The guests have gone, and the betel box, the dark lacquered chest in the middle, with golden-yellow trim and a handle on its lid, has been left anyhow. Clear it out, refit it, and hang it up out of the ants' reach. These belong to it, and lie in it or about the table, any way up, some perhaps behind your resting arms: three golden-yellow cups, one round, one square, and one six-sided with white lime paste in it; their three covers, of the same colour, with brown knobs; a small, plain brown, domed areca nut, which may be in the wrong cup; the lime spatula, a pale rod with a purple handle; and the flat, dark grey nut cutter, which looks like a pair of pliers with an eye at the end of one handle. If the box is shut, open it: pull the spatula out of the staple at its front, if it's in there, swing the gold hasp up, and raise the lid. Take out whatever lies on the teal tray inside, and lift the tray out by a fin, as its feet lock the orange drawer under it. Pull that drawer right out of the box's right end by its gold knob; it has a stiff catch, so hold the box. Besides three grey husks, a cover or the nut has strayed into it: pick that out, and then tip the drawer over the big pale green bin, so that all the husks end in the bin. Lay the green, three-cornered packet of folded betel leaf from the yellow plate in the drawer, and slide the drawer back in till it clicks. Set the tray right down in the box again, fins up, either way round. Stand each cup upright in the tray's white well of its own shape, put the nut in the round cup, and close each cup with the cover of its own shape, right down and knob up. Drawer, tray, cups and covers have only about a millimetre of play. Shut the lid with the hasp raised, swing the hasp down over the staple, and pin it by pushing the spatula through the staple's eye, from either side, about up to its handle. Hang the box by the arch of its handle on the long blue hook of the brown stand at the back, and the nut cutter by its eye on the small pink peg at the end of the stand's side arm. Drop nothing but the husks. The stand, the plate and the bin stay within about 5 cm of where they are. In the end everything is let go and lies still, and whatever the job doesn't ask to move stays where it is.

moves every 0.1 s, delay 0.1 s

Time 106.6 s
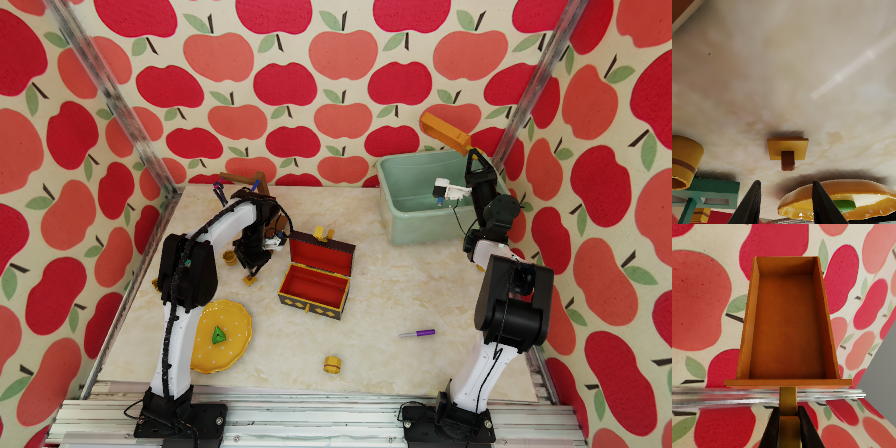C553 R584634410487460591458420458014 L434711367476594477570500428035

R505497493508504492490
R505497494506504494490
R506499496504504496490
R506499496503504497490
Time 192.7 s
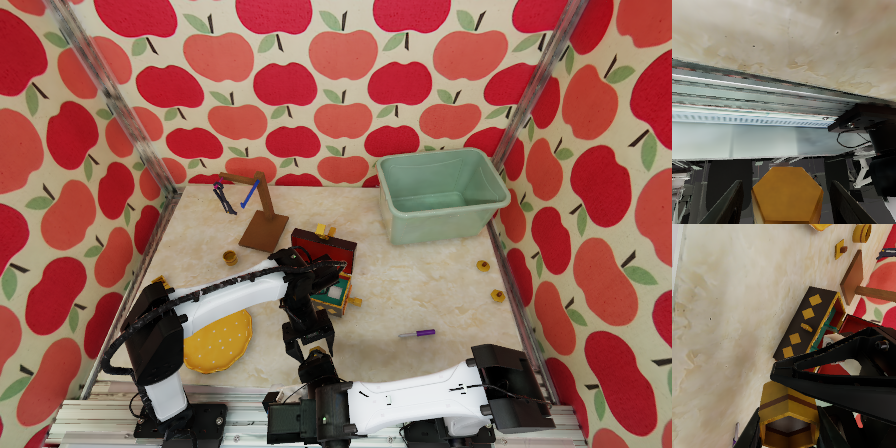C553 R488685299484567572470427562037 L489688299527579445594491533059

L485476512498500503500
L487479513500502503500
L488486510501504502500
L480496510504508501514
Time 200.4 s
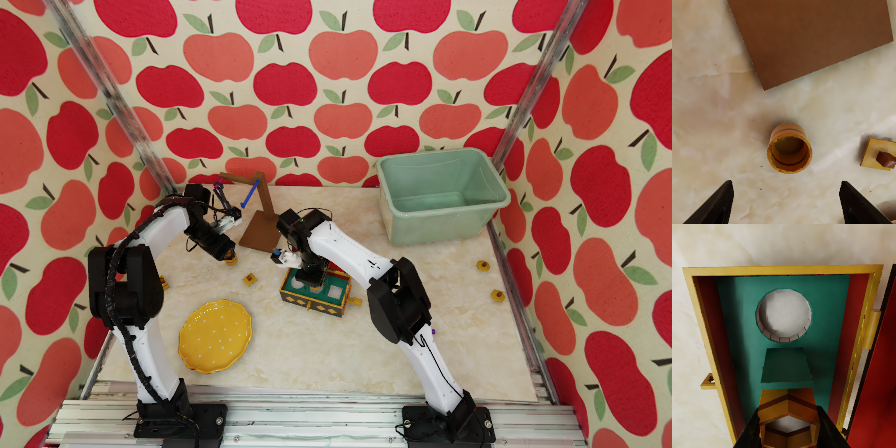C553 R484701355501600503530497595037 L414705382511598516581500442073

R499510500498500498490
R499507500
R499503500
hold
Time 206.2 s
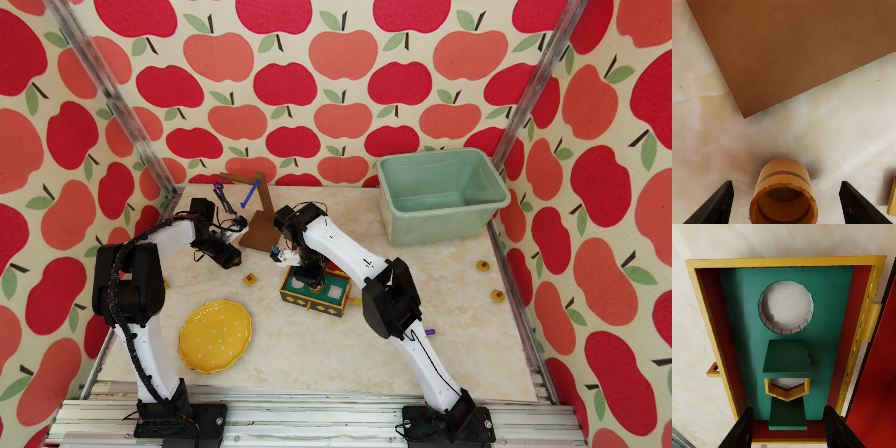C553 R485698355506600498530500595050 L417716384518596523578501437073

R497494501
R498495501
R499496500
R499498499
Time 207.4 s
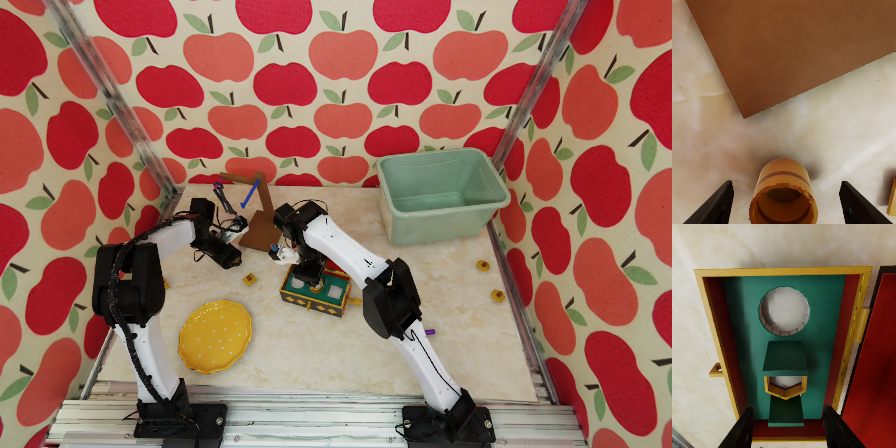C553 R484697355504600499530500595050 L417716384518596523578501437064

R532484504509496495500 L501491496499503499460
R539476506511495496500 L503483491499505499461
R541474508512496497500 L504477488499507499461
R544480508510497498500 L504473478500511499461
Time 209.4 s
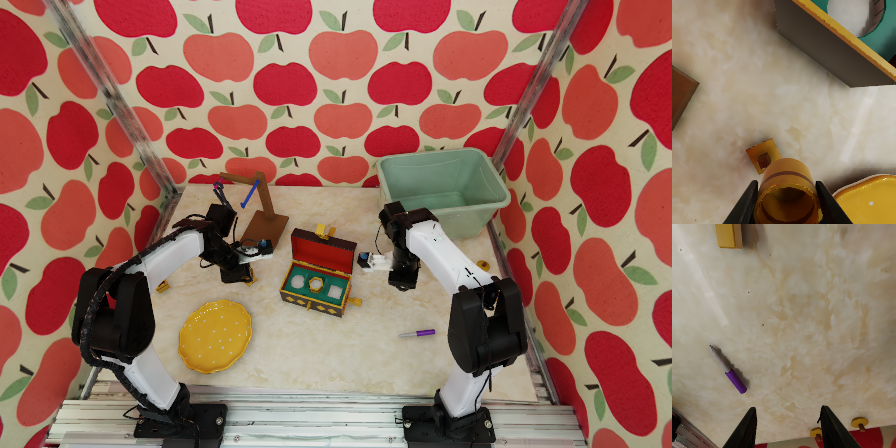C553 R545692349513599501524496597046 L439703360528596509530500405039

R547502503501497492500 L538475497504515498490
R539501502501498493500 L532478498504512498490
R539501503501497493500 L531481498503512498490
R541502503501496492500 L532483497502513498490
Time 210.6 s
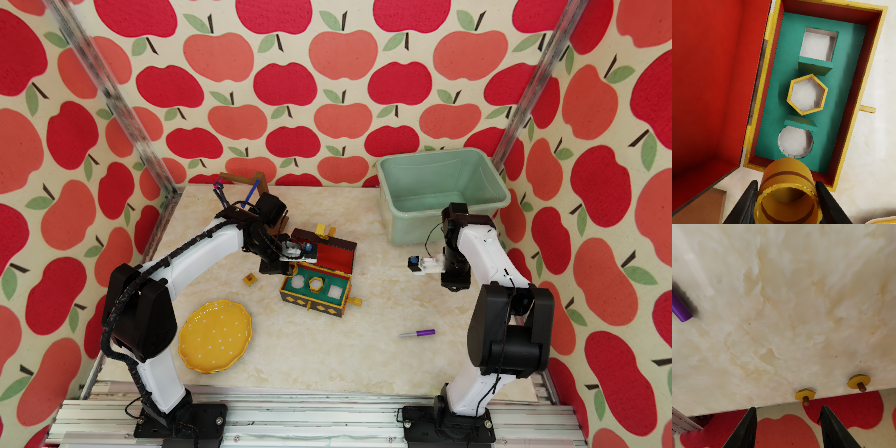C553 R578695350522597500521495598046 L471691359535593508491512401039

R542512505500498497500 L506508497498502501490
R546517505498500498500 L505506498
R545521506497499499500 L503503499
R543522508497499500500 L503502499
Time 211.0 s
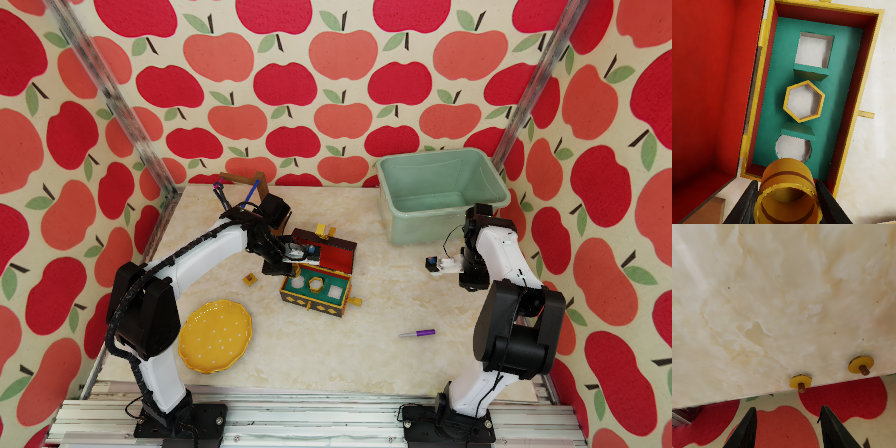C553 R590697350523597500523495597046 L471692358534594507490510401039

R543518510498500500500 L503502500
R539513511500501500500 L502502500
R534512509499501500500 L502502500
R528512506 L502501500
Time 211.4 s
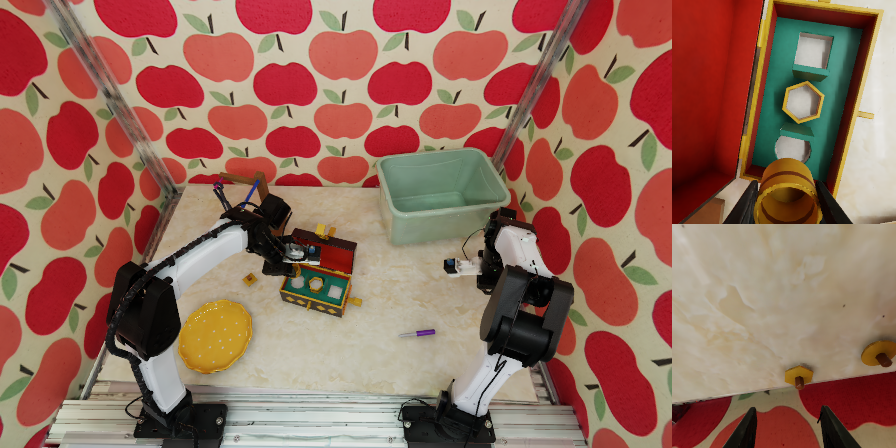C553 R604702351521598497526498597046 L471693358534594506490510401039

R523512506499500500500 L502500500
R516509505
R514508505499500499500 L501498501
R514507505 L501498501
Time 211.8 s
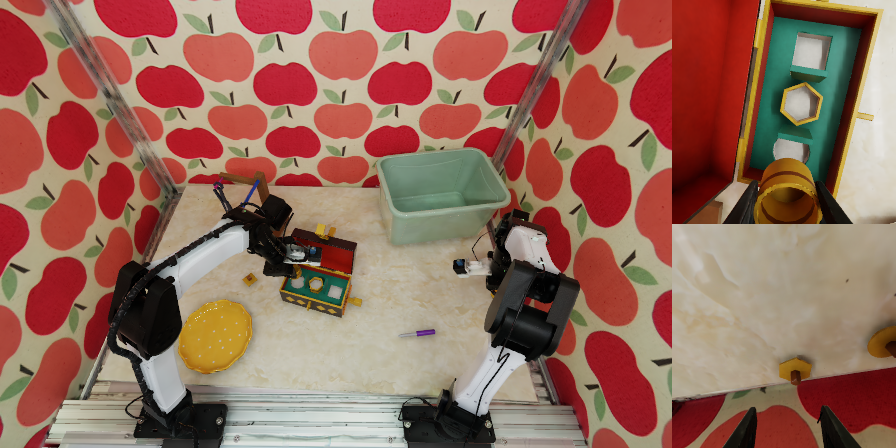C553 R608704351520598496526499597046 L472693358534594506490510401039

R515508505499501499500 L501498501
R515509504 L500498501
R515508503499502499500 L500498501
R514508504
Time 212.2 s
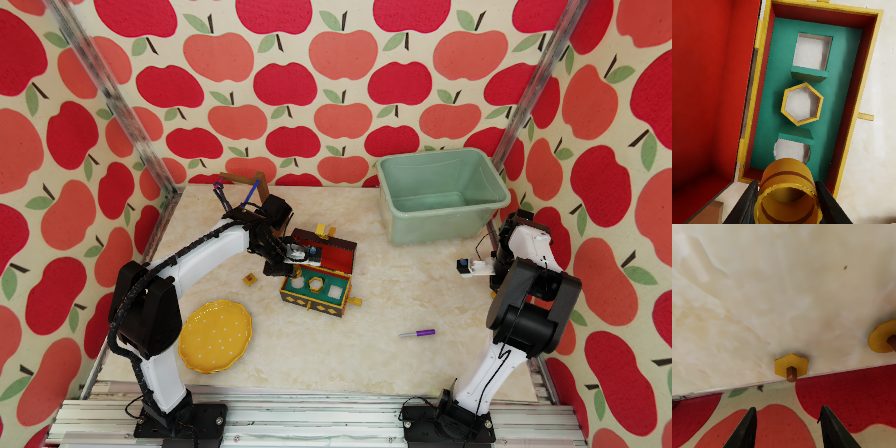C553 R611705352520598495526499596046 L472693358534594506490510401039

R513507504
R510507503
R508506503
R506506503
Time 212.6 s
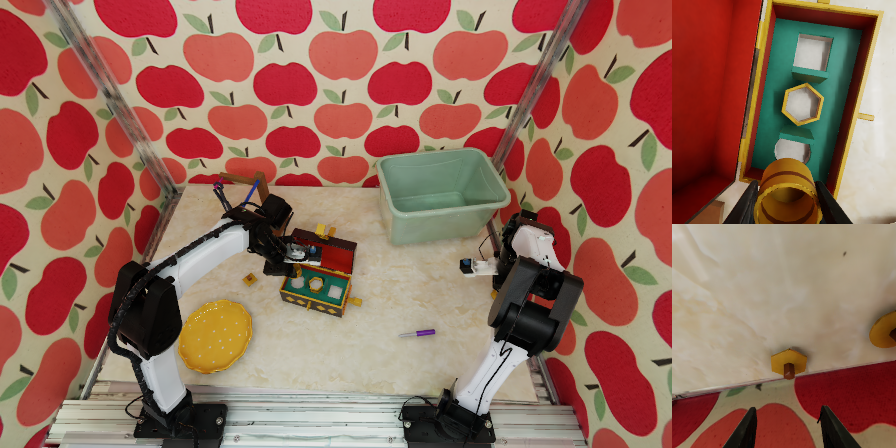C553 R613705352520598495527499596046 L472693358534594506490510401039

R506506503
R506506503
R506506503
R505505502
R504503501
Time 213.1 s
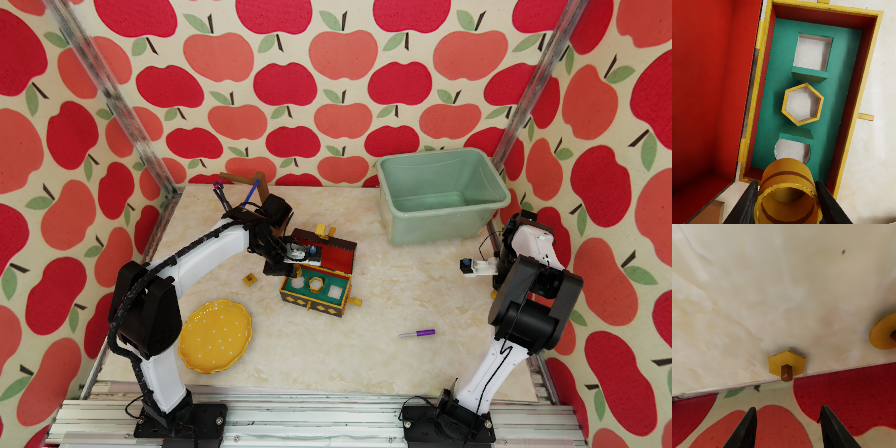C553 R613706352520598495527499596046 L472693358534594506490510401039

R503500500
R502499500
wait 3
L501501499
L502502499
L503506499499501500490
L504510499498501501490
L504517499496501502490
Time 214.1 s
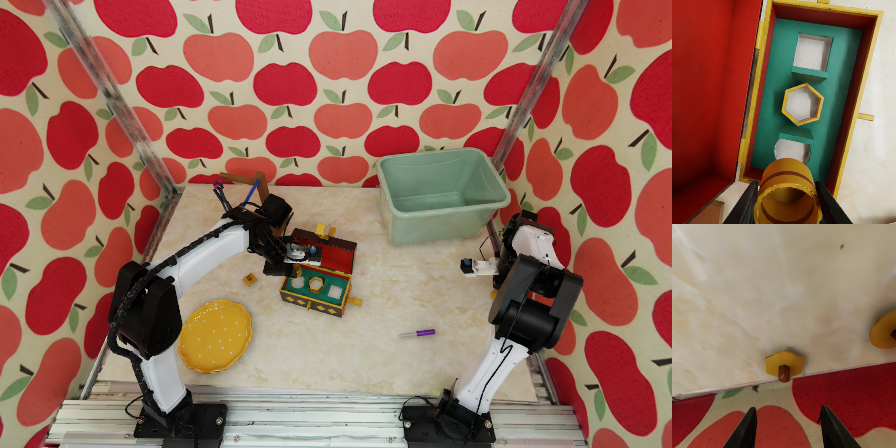C553 R614707353521598495527499596046 L472693358534594505490509401039

L504520499495501502490
L503517500496501502490
L502513500497501501490
L503509500
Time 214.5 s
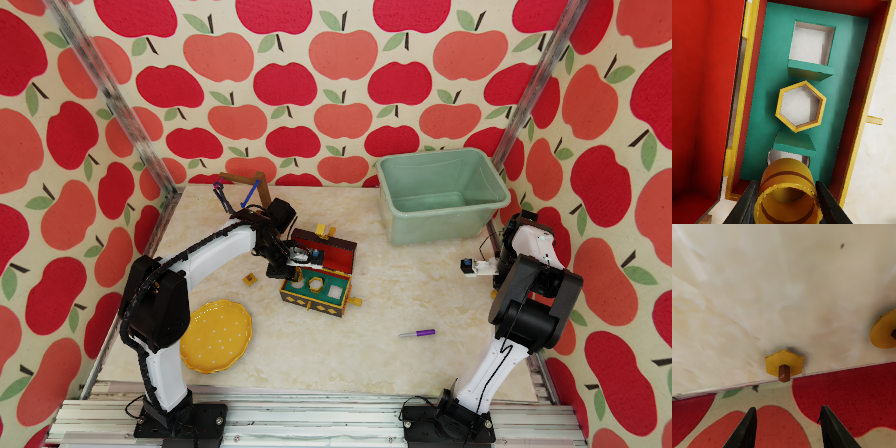C553 R614707353521598495527499596046 L472699358532595501489504401039

L503509500498501501490
L502511500
L502510500
L502510500498501501490
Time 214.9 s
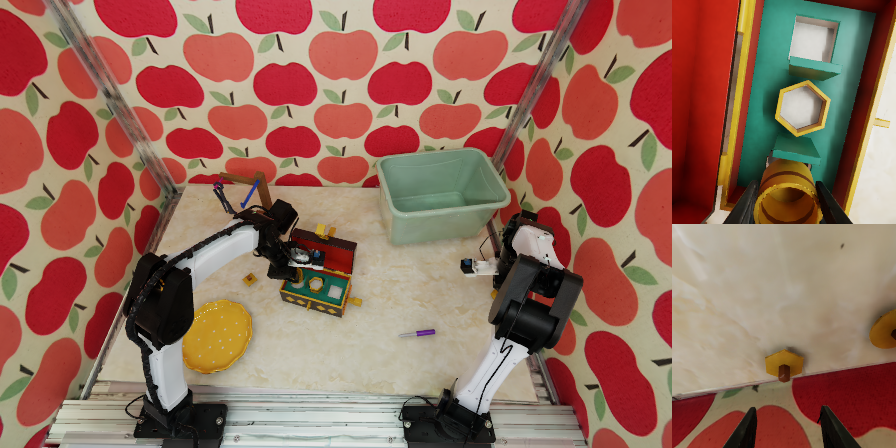C553 R614707353521598495527499596046 L472701358531595499489503401039

L502511500
L502510500498501501490
L502507500
L502504500
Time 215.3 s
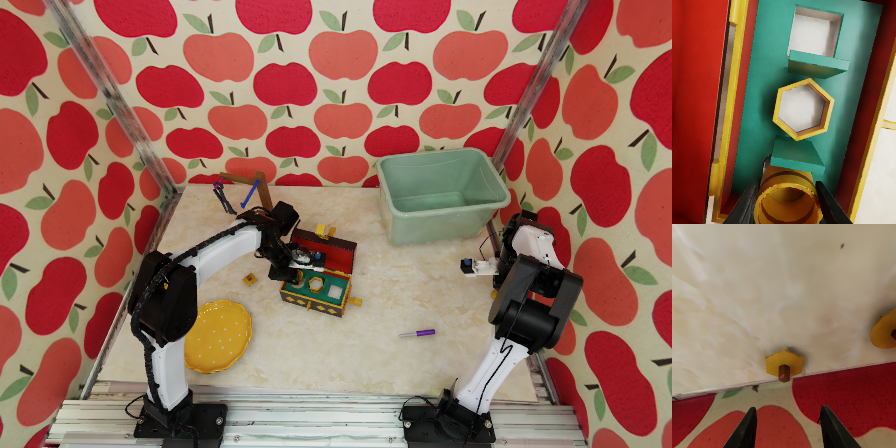C553 R614707353521598495527499596046 L472703358530595497489500401039

L502502500
L502502499
L502502499
L502502499
L502501500
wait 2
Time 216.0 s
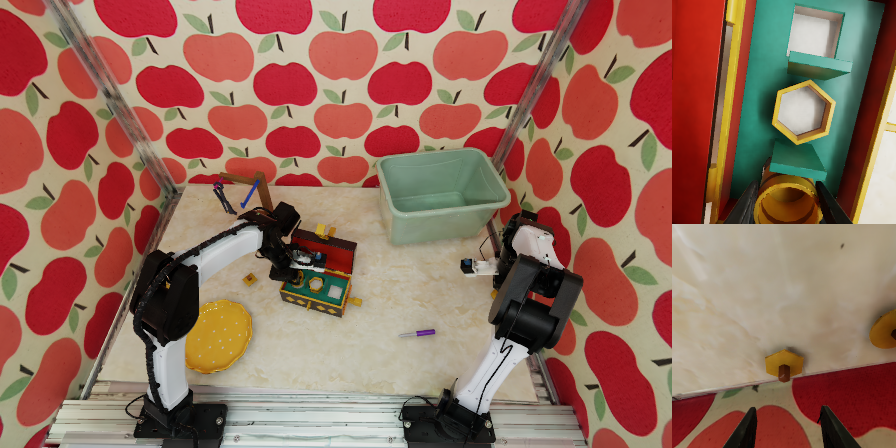C553 R614707353521598495527499596046 L473704358530595497489500401039

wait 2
L500502499
L499504499499500501490
L499506499
L499508499
L500509500498500501490
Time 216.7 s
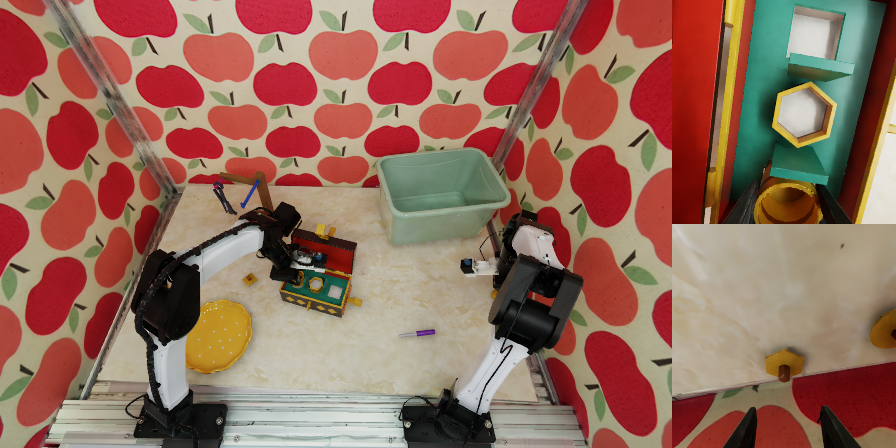C553 R614707353521598495527499596046 L473705358529596496488500401039

L500510500
L500510500498500501490
L500508500498500501490
L500505501
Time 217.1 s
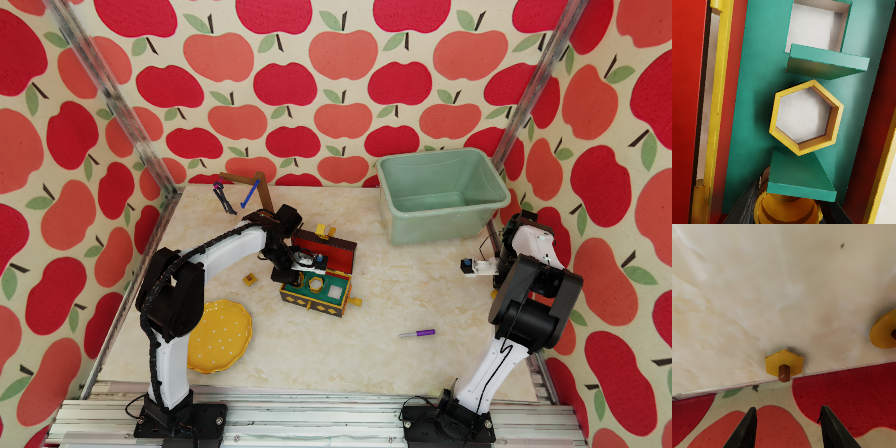C553 R614707353521598495527499596046 L473707358528596494488497401039

L500503500
L499503500
L499503500
L499503500
L499503500
L499503500
L499503500
L499503500
L499503500
L499503500
L499502500
L499502500
R502502502501501500500 L500502499500500501514
R503504504502501499500 L500502499500500500509
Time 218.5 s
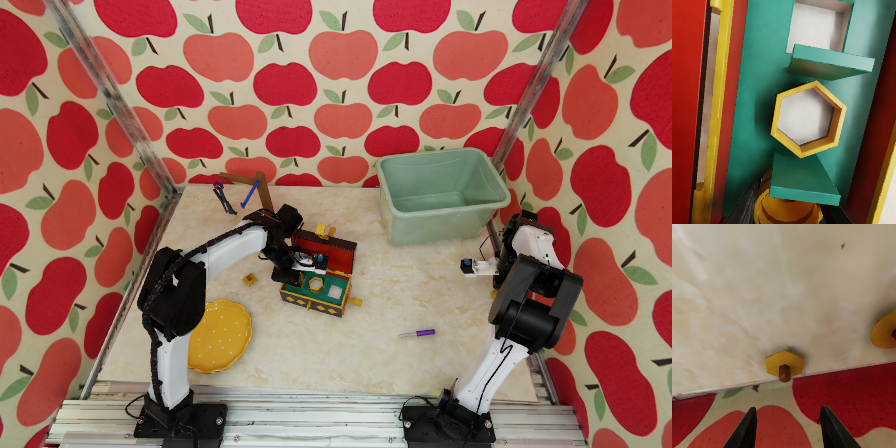C553 R614707353521598495527499596046 L473708358528596494488497401039

R504511503 L499502500500499500508
R505518503
R506526500 L496494496498500501500
R506531497500502500500 L492490492497500502500
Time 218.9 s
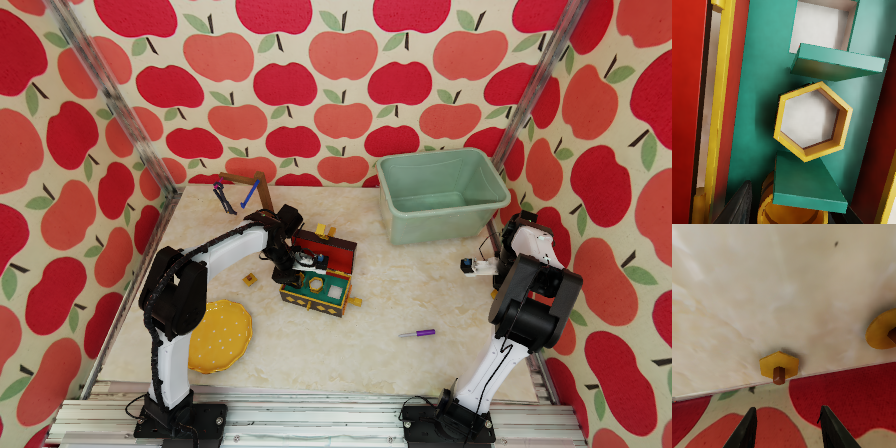C553 R615709353521598496528498596046 L473708359528596494488497401048

R505526496 L490483492497500502500
R504518497500501500500 L490478492497500502500
R503511499 L491475495
R503509499 L492473499
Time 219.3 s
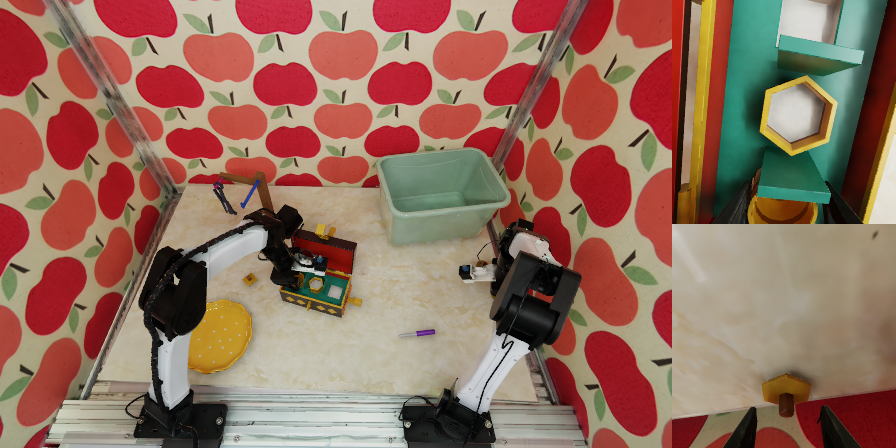C553 R615715352521598495529499596046 L472707357526596490488493401048

R502509497 L493474499
R501509496 L494475500502500499500
R501508496 L496475501503500499500
R501507497 L497473503504500498500
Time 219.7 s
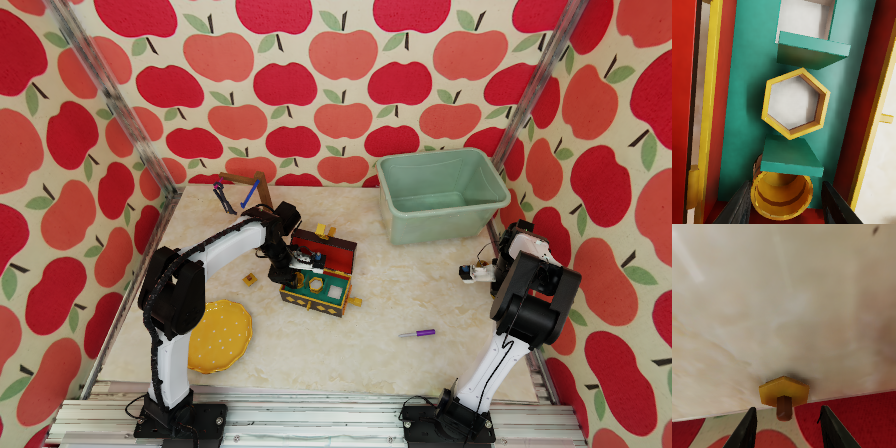C553 R616715352521598495529499596046 L471705357526596489488492401048

R501506497 L497471504505500498500
R501506497 L497472504505499498500
R501505498 L497474503504499498500
R500503499 L497475502504499498500
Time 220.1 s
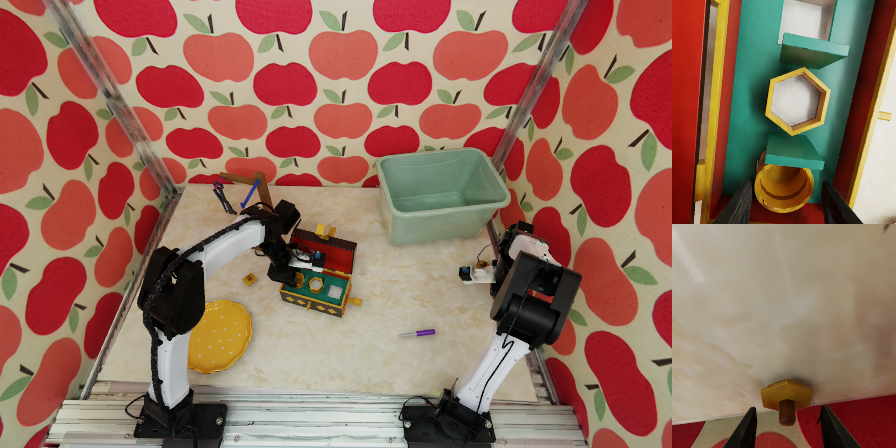C553 R616716352521598495529499596046 L471704357526596490488493401048

R500502500 L497475502504500498500
L498476502504500498500
L498476502504500498500
L499478502504500498500
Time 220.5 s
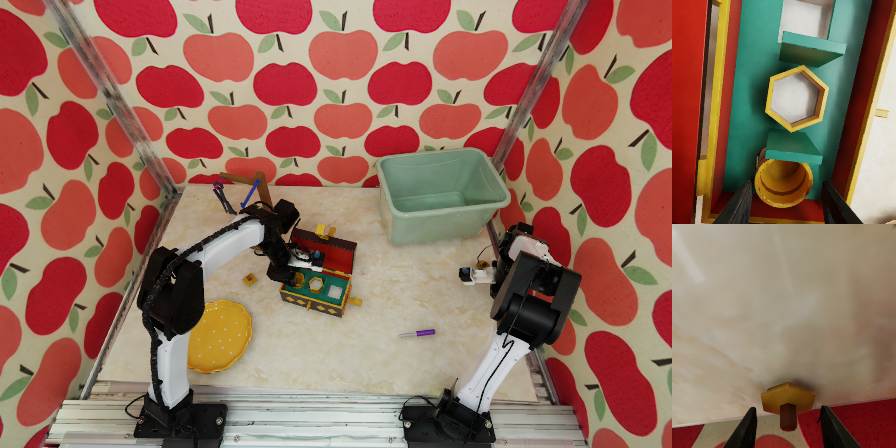C553 R616717352521598495529499596046 L470702358526596490488493401048

L499484501503500499500
L499493500
hold
L499505499
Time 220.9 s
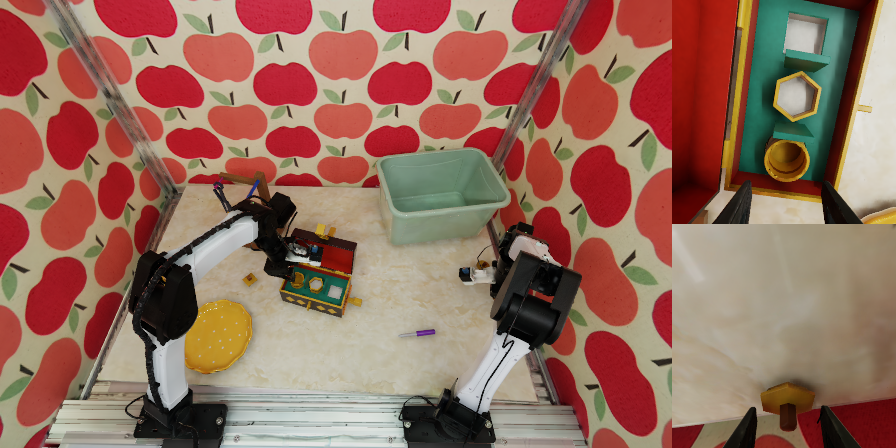C553 R616717352521598495529499596046 L470697358528596494488497401048

L500504500
L500504500
L500504500
L500504500
L500504500
L500504500
L500504500
L500504500
R500500500499500500460 L496503506503495499520
R500500500499500500460 L493502512507491497520
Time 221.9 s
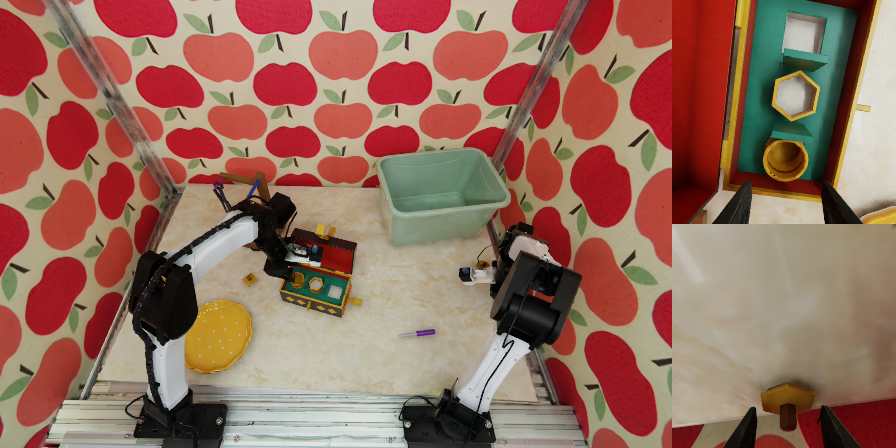C553 R616717352521598495529499596026 L470697358528596494488497401056

R493488497499500501475 L482501513510484495512
R486475494498499501491 L473493514514479494500
R473471490498497501491 L473484516516478493500
R464466489499496500491 L479481519517480493500
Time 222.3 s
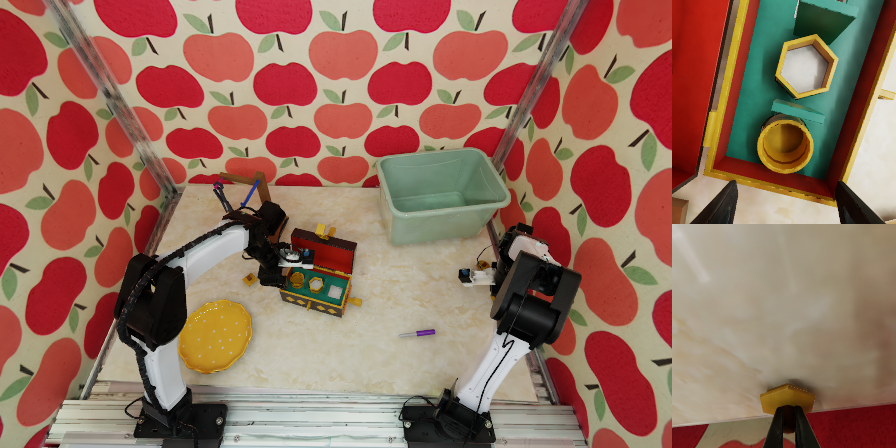C553 R614716349519598491528503596010 L462701358530595503503502400067

R457464490502495499491 L483485518515481493500
R465472490502497499491 L488491514511485495500
R467476488501497500491 L485492512510485496500
R466478487500497500491 L484490513511485495500
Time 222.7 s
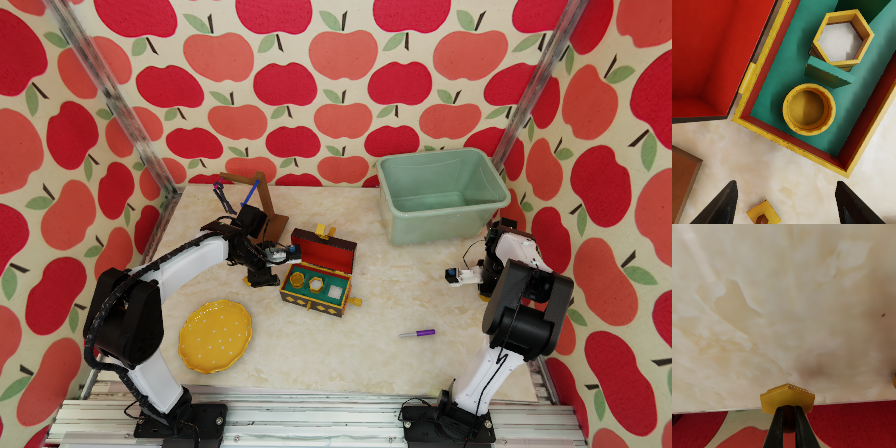C553 R602709348520598493521503598010 L457700360533593516518510402067

R460477485500496500491 L479489511512483495500
R466478488501497499491 L483488512511486496500
R466477489502497499491 L484488513511486496500
R465478488501498499491 L483489513512485495500
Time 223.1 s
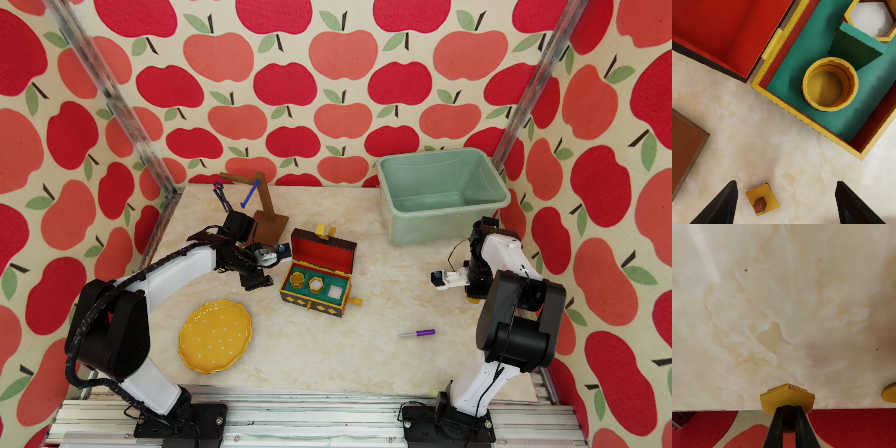C553 R592705345520598493515504599010 L452700361533591524530514406067

R460478486501497499491 L478492510511483495500
R468481488 L482490510510486496500
R468482490502497500491 L483488513512486496500
R466484492502497500491 L482489513512485496500
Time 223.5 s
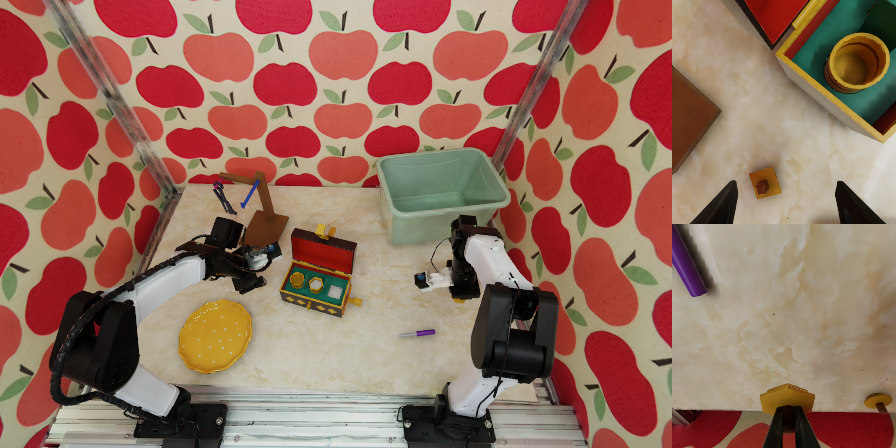C553 R580701343520598495508503600010 L446700361532589533542518411067

R459483493502495500491 L477491510512483495500
R468485493502496500491 L482489511511486496500
R469486495502496500491 L483488513512486496500
R467486498503495500491 L482487513513486496500
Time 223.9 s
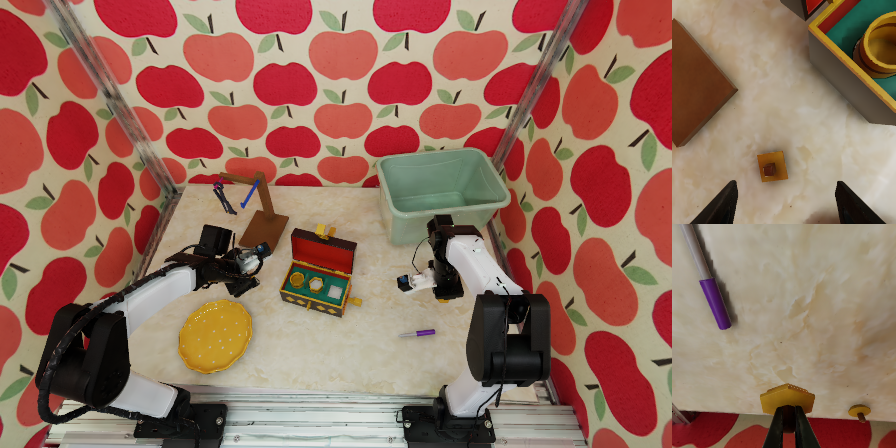C553 R568698342521598496500504600010 L440701361529586542554521419067

R459485501504493500491 L477489512513484496500
R466485503505494500491 L481488512512486497500
R468484506505495500491 L482487513512486496500
R466485507504494501491 L480487513513485496500
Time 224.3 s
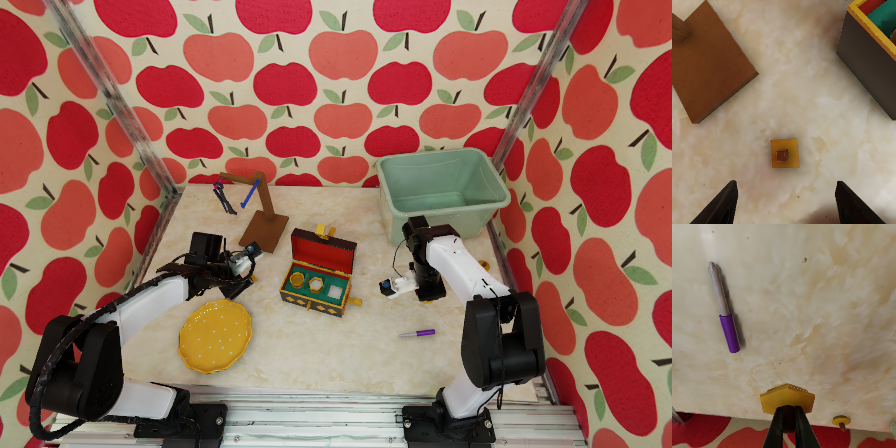C553 R558697342522598499490503599010 L434701361526584549563524426067

R459486508504491501491 L475489511513483496500
R466491505502493501491 L480488511512486497500
R467493504501493500491 L481486513513486496500
R465493504501493500491 L479486513514485496500
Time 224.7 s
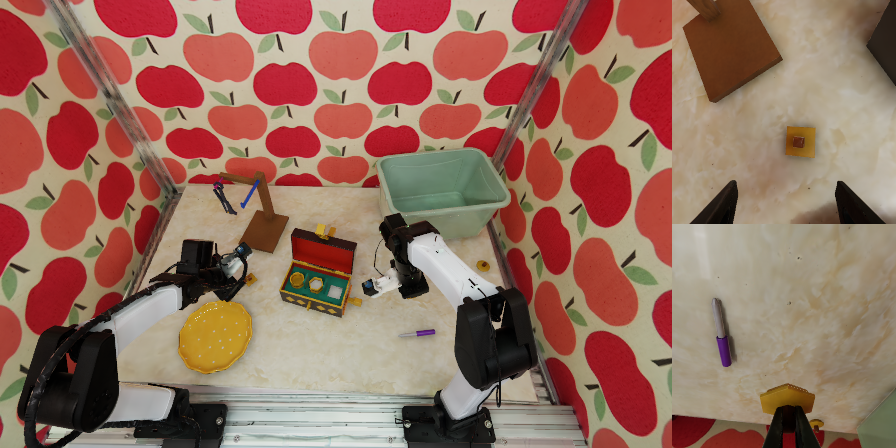C553 R546695344521598504479501598010 L428702361521581555572525436067

R457491507502491500491 L475487512515483496500
R465492505502493500491 L480486511513486497500
R467492505502493500491 L480484513514485497500
R466492505501492500491 L478483513515484497500
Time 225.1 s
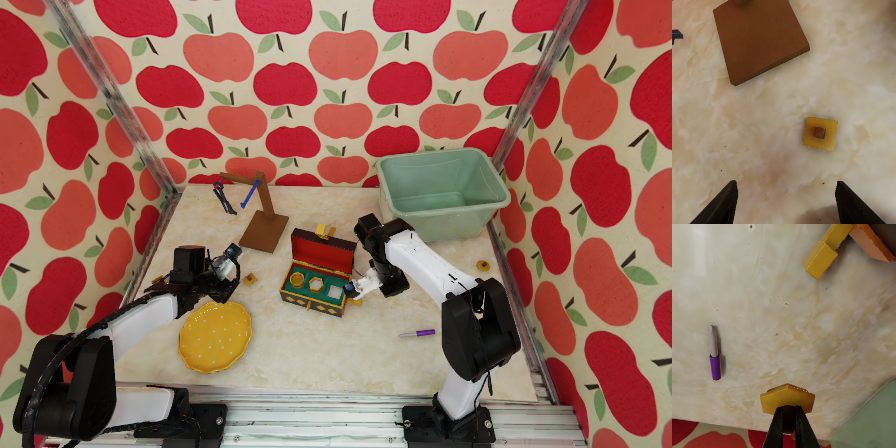C553 R534695346521598506468501595010 L423703361516577562580527447067

R459491507502490500491 L474485511515483496500
R466492505502492501491 L478485511513485497500
R467492504502493501491 L478483512514485497500
R466491505501492501491 L478482512515485497500
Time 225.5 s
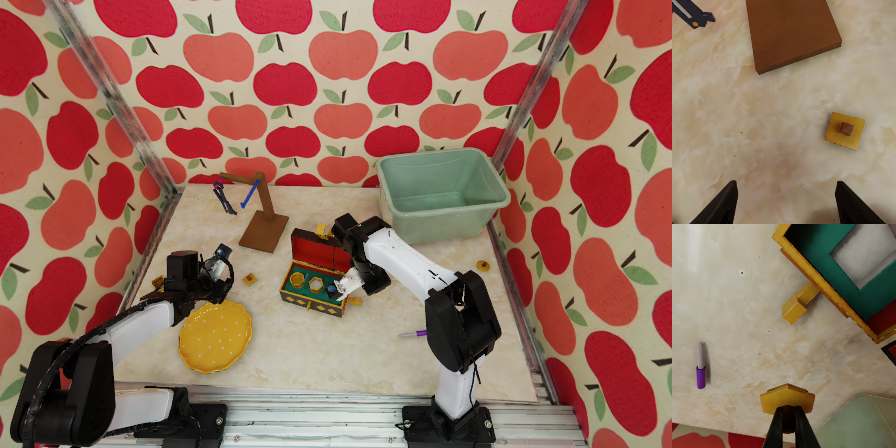C553 R522694348520598509458500591010 L417703361509573567587527459067

R458490508502491501491 L474484510516483496500
R464492505502492501491 L478483510514486497500
R464493503501491500491 L478482511515485497500
R465492504501491500491 L477480512516485497500
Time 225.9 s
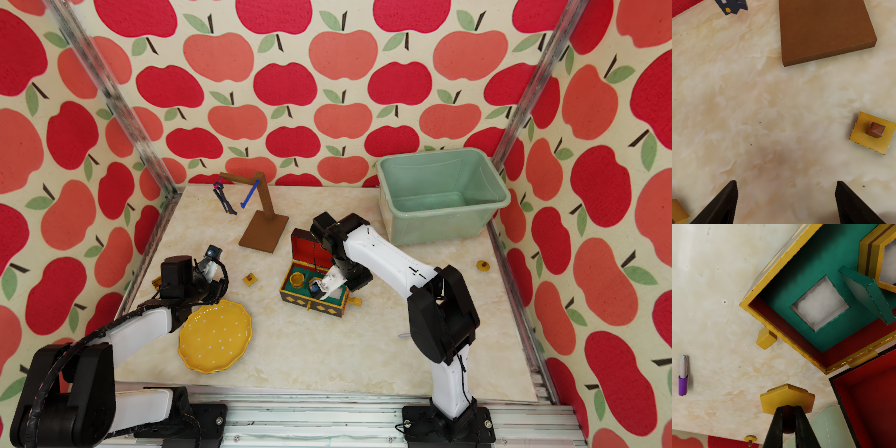C553 R509693350518598512449499586010 L411704361502569572592527472067

R458491507502489500491 L473482510516483497500
R466492504502490500491 L477482509515485498500
R465492503501490500491 L477481510515485498500
R465492504501490500491 L476482509515485497500
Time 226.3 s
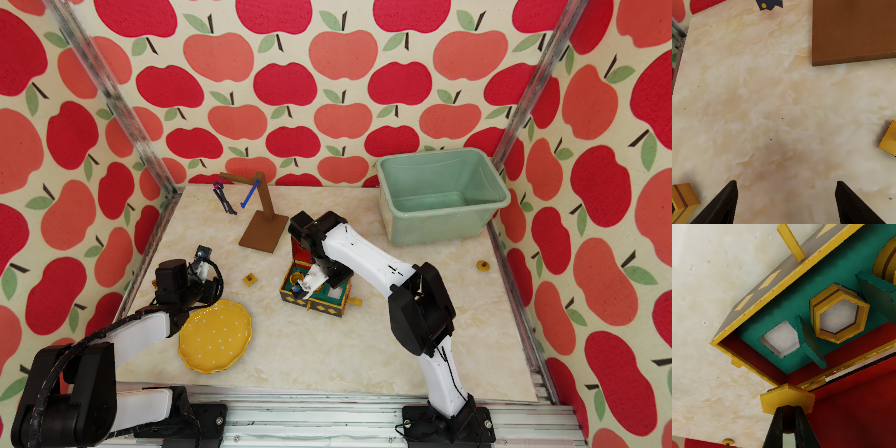C553 R498693353516598515442497581010 L406704362495565576595526484067

R459491507502489501491 L472483508516483497500
R467493503502491501491 L476485507514485498500
R478499500501493500491 L472486507515482497500
R487504499501496500491 L466487507517479496500
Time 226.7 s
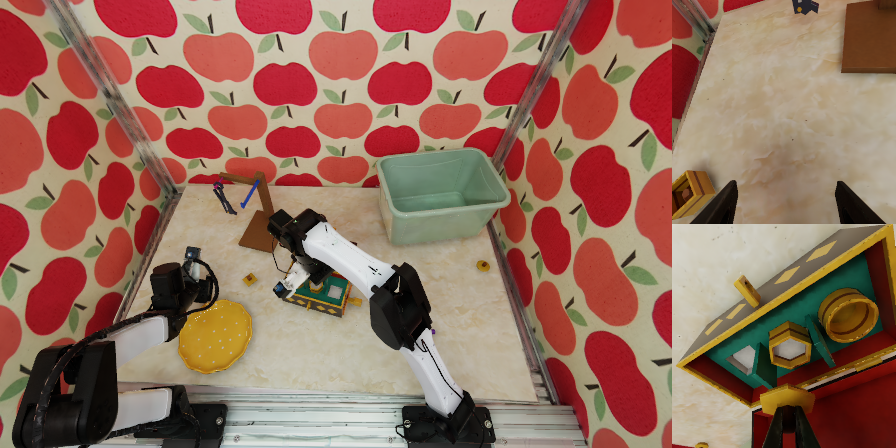C553 R486693355513598518435495575010 L400703362487560579597524498067

R492503500 L459488505518475495500
R494500501 L456487505519473495500
R494497501 L456484506520473495500
R494497502 L456482505521472496500
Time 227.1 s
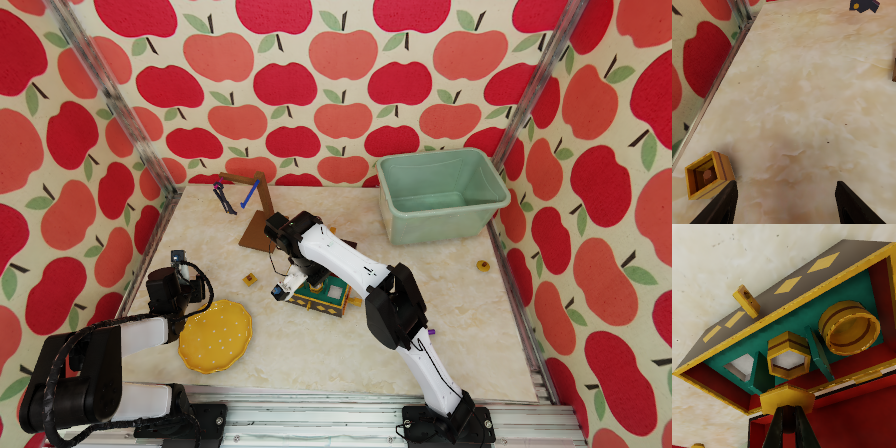C553 R486694355514598517433496574010 L388706362471555578596518523067

R494497501 L457483503521472496500
R494497501 L460483502520474497500
R495497501 L467483502518479498500
R496497502 L471483502516482498500
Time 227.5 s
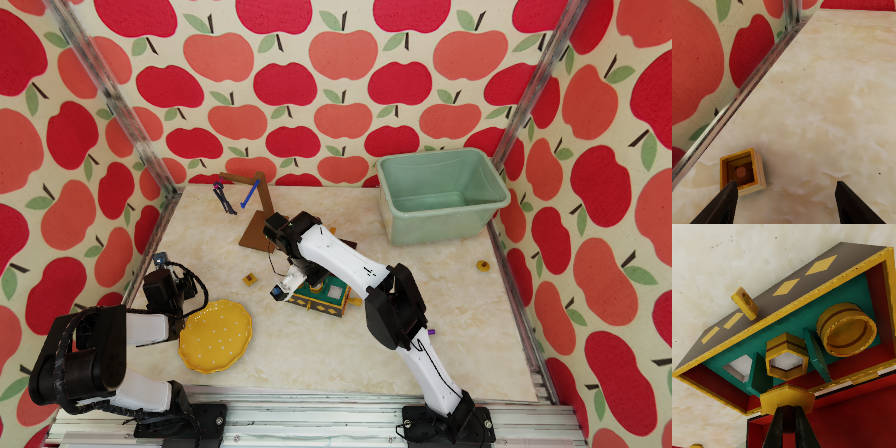C553 R485694355513598517433496574010 L379707362457550575589512543067

R498497502 L475484502515484499500
R499497502 L477485503513486499500
R499498501 L479486503512487500500
R500498501 L481484504512488501500
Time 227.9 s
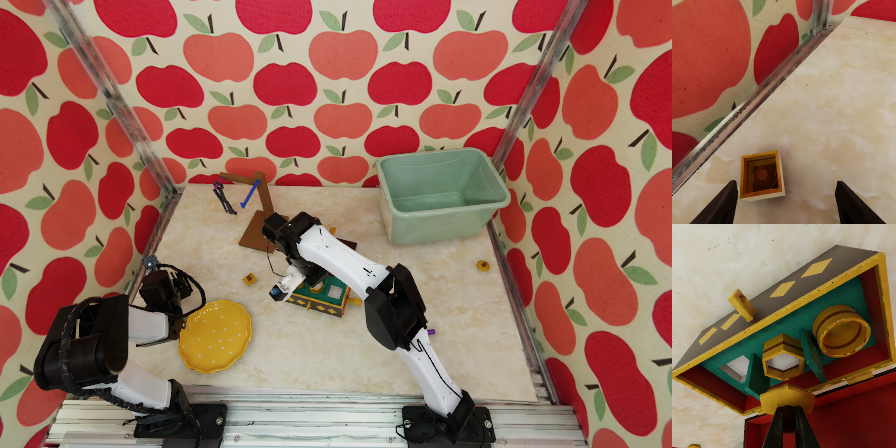C553 R484694355513597518432495574010 L373708360449548571583506555067

L484481506511491502500
L485482507511492501500
L485483508510492501500
L485487508510492500500
